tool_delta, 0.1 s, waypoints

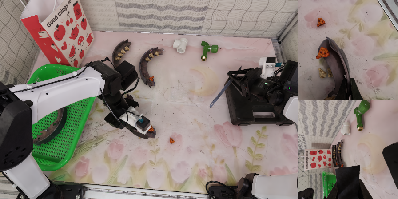R 282 573 379, -55 46 70, 46 86 -20, 26. L -71 639 217, 32 88 -34, -62 -7 -78, 6. Camera 711, -1 89 45, 100 2 0

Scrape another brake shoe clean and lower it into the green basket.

R500500500499499501474 L505544483492507534494
